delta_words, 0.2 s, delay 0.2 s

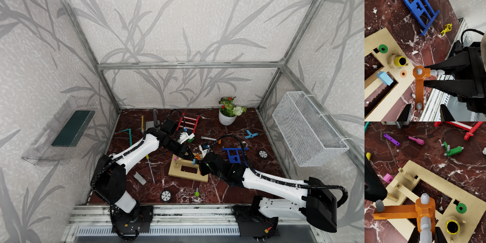R 86 749 342, -44 67 60, 88 20 43, 15. L 32 706 354, 76 62 -17, 44 -69 -58, 30. Camera 888, -1 77 64, 100 1 0

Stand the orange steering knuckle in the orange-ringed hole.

R right 0 close 15 L right 10 down 15 away 3 tipaway 1 ccw 1 tipleft 1 close 5
